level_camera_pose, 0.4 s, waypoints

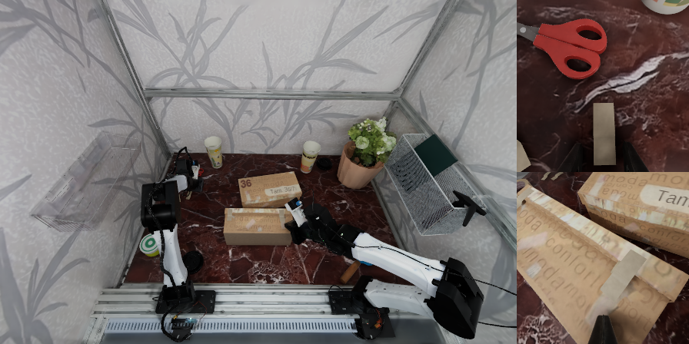R 119 739 369, -57 66 49, 76 19 63, 0. L -300 865 653, 5 83 55, 100 -1 -8, 33. Camera 879, 1 76 65, 100 -1 0
R530685342443566549576519563000 L425716413505583555600499492033

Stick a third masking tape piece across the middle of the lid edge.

R531686342444568547576518563000 L425717413503583555600500494034
